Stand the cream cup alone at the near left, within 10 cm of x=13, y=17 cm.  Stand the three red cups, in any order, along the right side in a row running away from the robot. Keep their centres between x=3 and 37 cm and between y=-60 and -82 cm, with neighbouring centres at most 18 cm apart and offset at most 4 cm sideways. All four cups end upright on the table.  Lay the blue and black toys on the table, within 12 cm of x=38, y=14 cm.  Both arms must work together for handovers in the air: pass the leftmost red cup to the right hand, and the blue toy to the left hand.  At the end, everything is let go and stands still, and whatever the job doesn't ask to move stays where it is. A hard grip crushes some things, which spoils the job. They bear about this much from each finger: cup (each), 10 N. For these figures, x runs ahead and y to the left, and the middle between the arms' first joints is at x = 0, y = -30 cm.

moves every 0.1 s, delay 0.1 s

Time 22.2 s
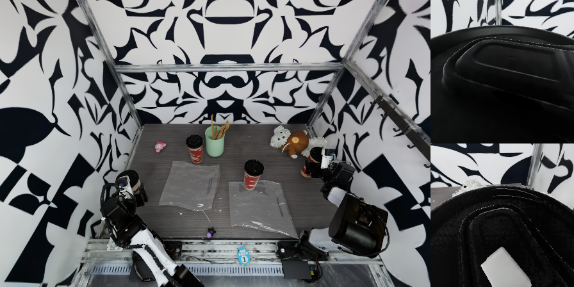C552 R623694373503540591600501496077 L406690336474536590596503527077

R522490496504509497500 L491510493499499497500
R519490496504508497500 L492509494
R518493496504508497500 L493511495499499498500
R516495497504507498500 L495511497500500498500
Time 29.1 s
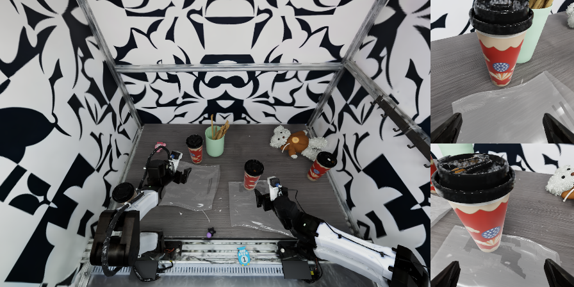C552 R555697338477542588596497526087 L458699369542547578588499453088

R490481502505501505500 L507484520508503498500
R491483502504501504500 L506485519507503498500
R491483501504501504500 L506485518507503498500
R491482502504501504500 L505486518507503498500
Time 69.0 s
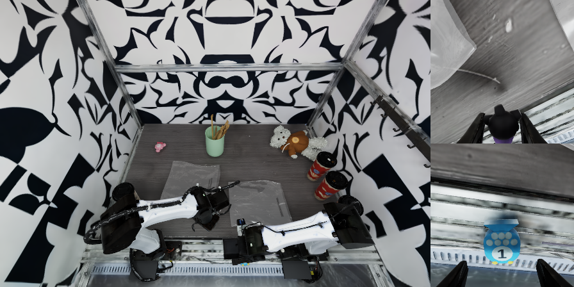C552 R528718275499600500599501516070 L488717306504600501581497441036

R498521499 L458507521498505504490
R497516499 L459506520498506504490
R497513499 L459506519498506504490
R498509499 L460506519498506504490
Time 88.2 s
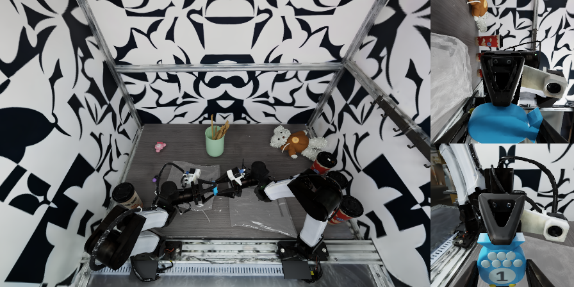C552 R498681330403500475475499597050 L500682330597499524499400500065

R501500500500500500517
hold
R503500499 L496501495500503501490
R506500498500498500500 L493504489498506501490
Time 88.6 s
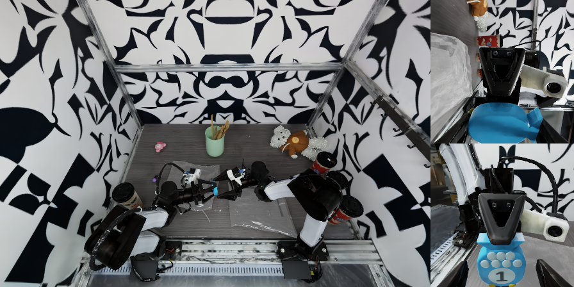C552 R498681330403500475475499597070 L500682330597499523499400499065

R513500500 L482512492496502504490
R519501501 L471522497494498508490
R522501501 L465531504493492511490
R522500499 L465538508491490514490
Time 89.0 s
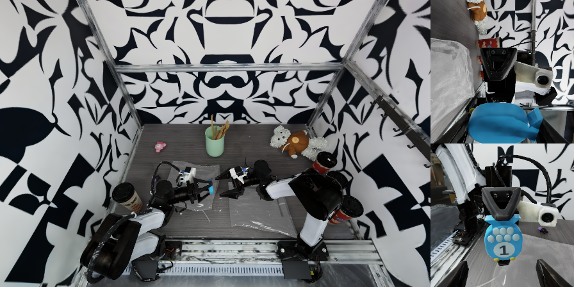C552 R502682332403500476476499597070 L494681332596501527502400496065

R519498497500498500500 L467543510489489516490
R517496497 L468543512489488517490
R515495496 L469537515490489517490
R514494496 L468533517491489518490
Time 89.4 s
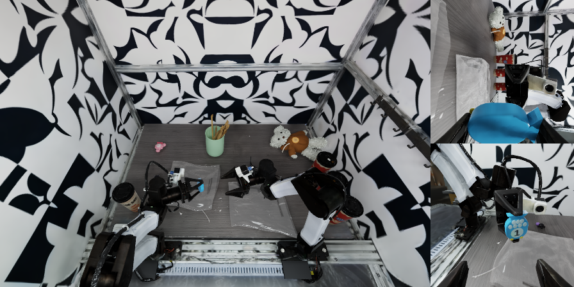C552 R507683334403500476476500597070 L483689338590515541516401502065

R512495495 L466531518490489519490
R511495495 L465532516489489520490
R510495495 L464533515487490521490
R509495495501499500500 L463532513486490522490
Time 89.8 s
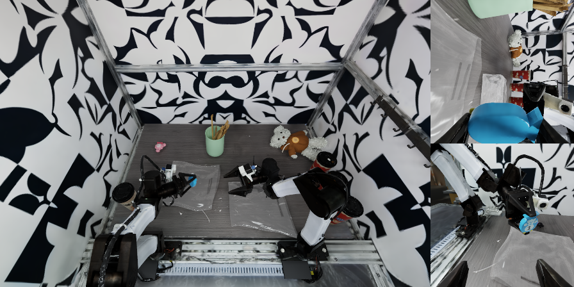C552 R511683335403500476476500597070 L472694347580532551533406508065

R509495494 L461530512485491522490
R509496495 L460529510485491522490
R509498495 L459528509484491522490
R509499496 L458528507483492522490
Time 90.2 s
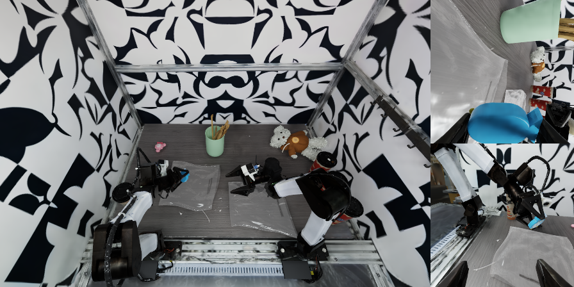C552 R513682336403500476476498597070 L461699355564553556551416520065

R508499495 L457526507482492522490
R507498495 L457525506482492522490
R505498494 L457525504481493522490
R503498493 L457525503480493521490
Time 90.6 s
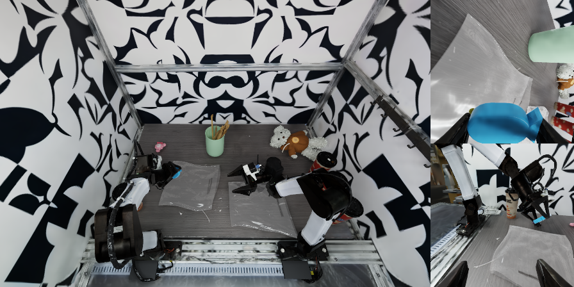C552 R515682336403500477477499597070 L448703362545571554566433533065

R502498493 L456524502479493520490
R502498493 L456524500479493520490
R502498495 L458524497477493519490
R501499497 L458524496476494518490
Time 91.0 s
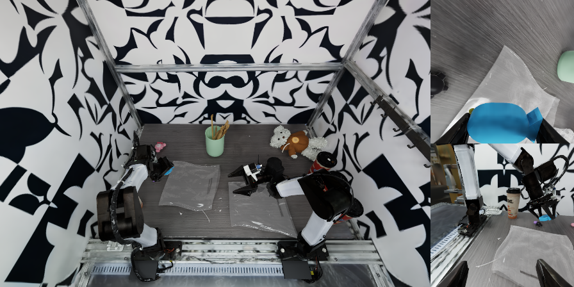C552 R515682335403500476476499597070 L436708369525585546576453545065

L459524494474494516490
L459523492473494514490
L461521488471495511490
L462519486469495509490
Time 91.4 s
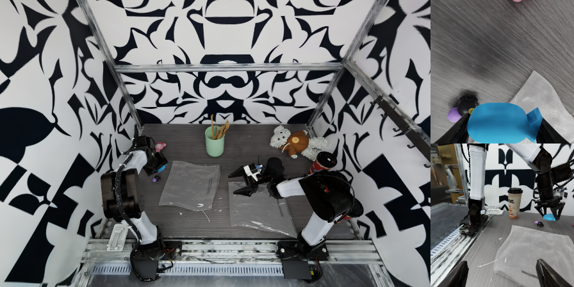C552 R515682335403500475475499597070 L424712375509595531579474555065

L463517490471495505490
L465516493473495502490
L469521494478495500490
L474525493482496499490
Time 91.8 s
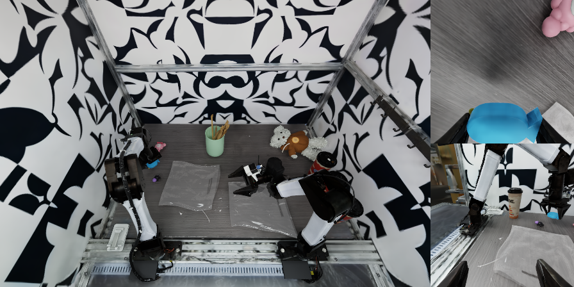C552 R515682335403500475475499597070 L412715383500599515578490562065

L486527484485497498490
L495526478487498497490
L500521477489498497490
L501518478490498497490
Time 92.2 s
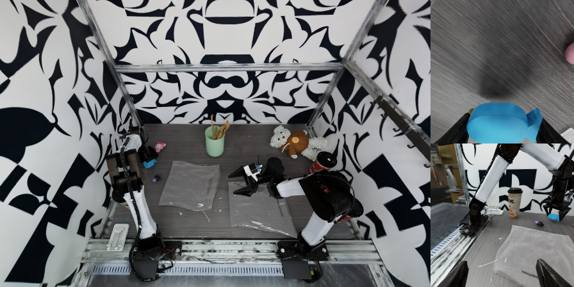C552 R515682335403500475475499597070 L406721385499600510577495563065

L502518478490498497490
L502518477489498497490
L502518477489498497519
L502517477490498497519
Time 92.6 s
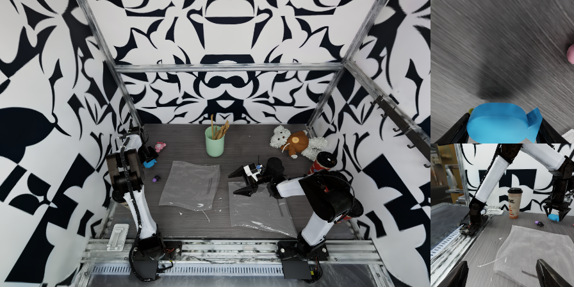C552 R515682335403500475475499597070 L406721385499600509577495563067

L502513476489498497514
L503509475489498497500
L502499477490498498500
L502492480491499498500
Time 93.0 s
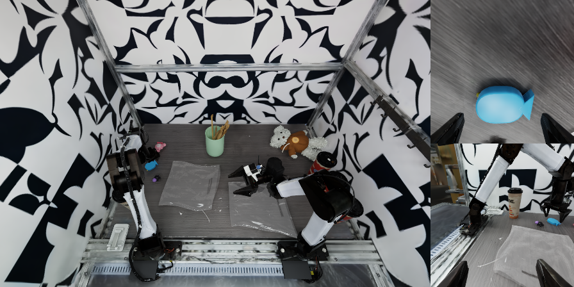C552 R515682335403500475475499597070 L406722384500600507577496564083

L501489483493499498500
L500484487495499499500
L500483488496498499500
L500483489496498499500
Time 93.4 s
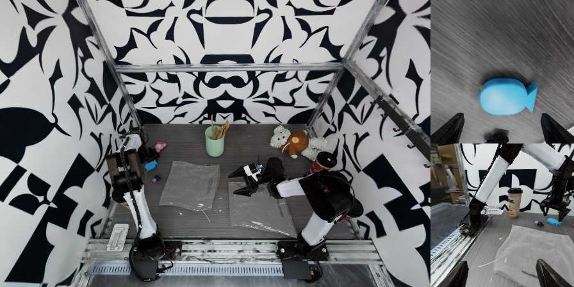C552 R515682335403500475475499597070 L407721382501600504577497564083

L499481490497498499500
L499481490497498500500
L499484490497498500500
L500483489497498500500
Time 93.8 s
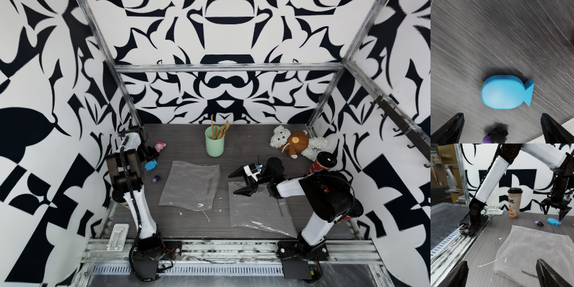C552 R515682335403500475475499597070 L407718382501600503577497564083

L500482490497498500500
L500483490
L499484490
L500487490
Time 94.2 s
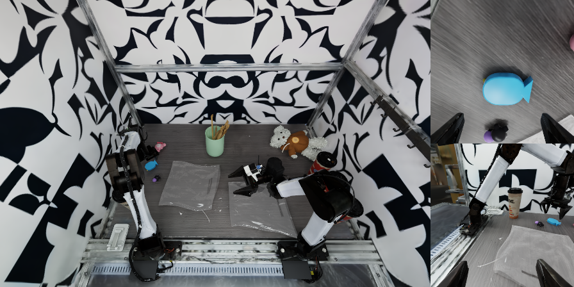C552 R515682335403500475475499597070 L407717382501600502577498564083

L500488490
L500488491
L500488491
L499489492
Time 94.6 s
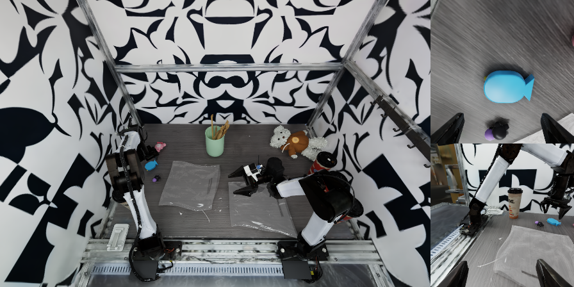C552 R515682335403500475475499597070 L407716381501600501577499564083

L499490495
L499494497
hold
L500502499
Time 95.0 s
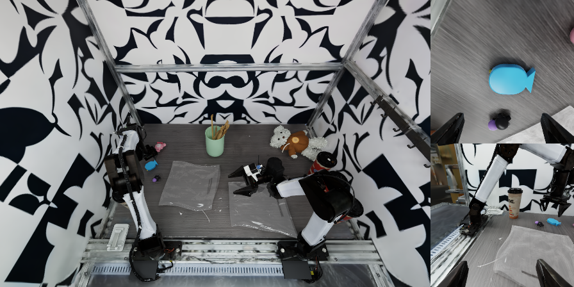C552 R515682335403500475475499597070 L407713380501600501576499565083

L500502500
L500502500
L500502500
L500502500
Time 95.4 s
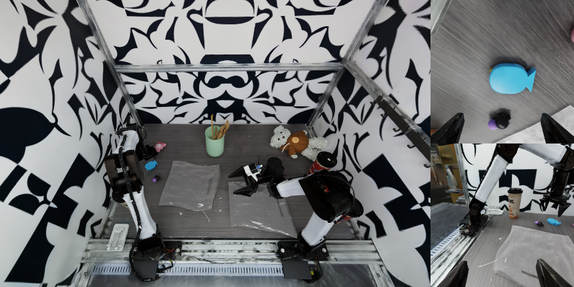C552 R515682335403500475475499597070 L407713380501600500576499565083

L500502500
L500502500
L500502500
L500502500
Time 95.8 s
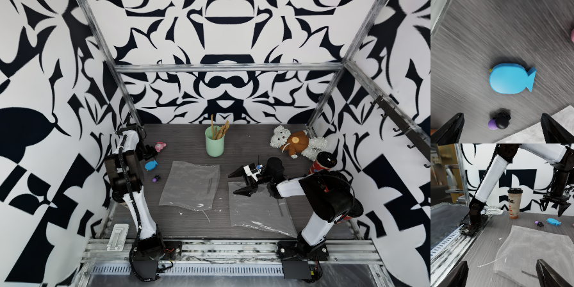C552 R515682335403500475475499597070 L407713380501600500576499565083

L500502500
L500502500
L500502500
L500502500
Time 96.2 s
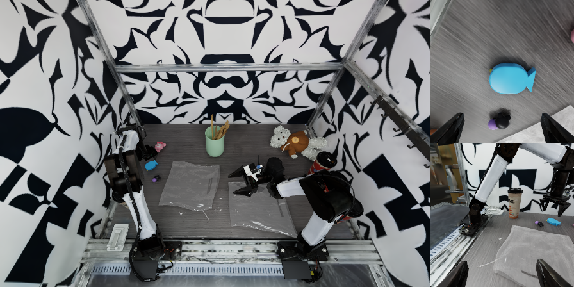C552 R515682335403500475475499597070 L407713380501600500576499565083

L500502500
L500502500
L500502500
L500502499
L501502500
L501502500
L501502499
L501502499
L501502499
L501502499
done
